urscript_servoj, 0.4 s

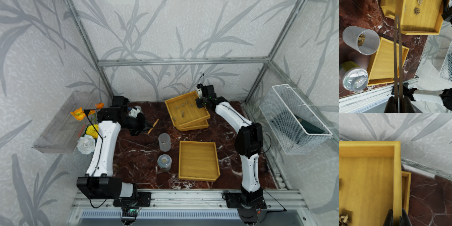R joints 22 124 115 -31 9 -5, 570 -111 194, 75 12 -65, 29 -95 15, 9. L joints 1 80 94 -82 41 -32, 272 196 303, 27 -65 -71, 29 -65 70, 8. Camera -125 69 888, 64 4 -76, 2 -100 -3
servoj([0.3753, 2.1702, 2.0066, -0.5409, 0.1565, -0.0844]) # right
rq_move(231) # right
servoj([0.0161, 1.3990, 1.6351, -1.4284, 0.7110, -0.5573]) # left
rq_move(232) # left

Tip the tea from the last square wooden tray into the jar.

servoj([0.4374, 2.1917, 2.1182, -0.5769, 0.1648, -0.0605]) # right
rq_move(255) # right
rq_move(255) # left
